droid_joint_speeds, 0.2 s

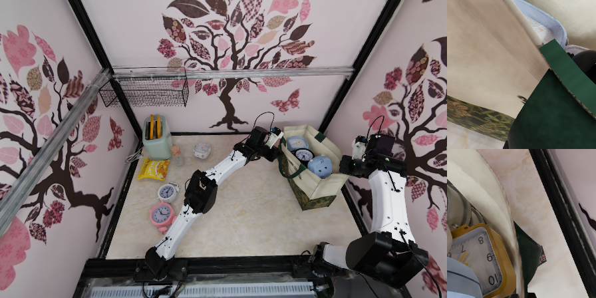R joints -26 74 76 -57 -4 -5, 302 -434 261, 55 -18 -82, -33 -94 -2, 6. L joints -41 148 138 -21 30 -9, 446 -220 178, 21 -87 -45, -84 -40 38, 8. Camera -116 60 891, 64 -1 -77, -2 -100 -1

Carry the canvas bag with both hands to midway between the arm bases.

[0.02, -0.02, -0.03, 0.02, 0.03, 0.01, 1.00, -0.01, 0.02, 0.03, -0.02, -0.01, -0.01, 1.00]
